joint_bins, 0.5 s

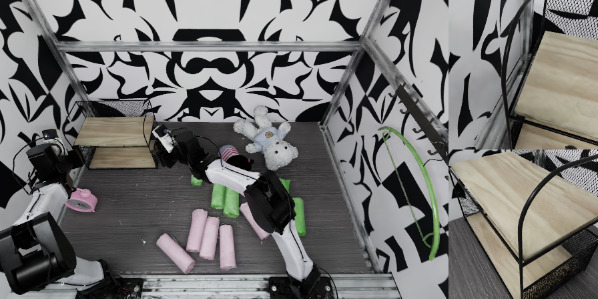R joints 46 127 99 9 -12 -3, 436 182 195, 52 80 -29, 84 -54 1, 54. L joints 29 83 52 10 9 2, 415 495 205, 88 29 -38, 32 -95 2, 54. Camera -127 -44 899, 62 -2 -79, -1 -100 2

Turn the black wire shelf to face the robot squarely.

134 179 205 107 136 130 159 129 166 160 133 130 128 159
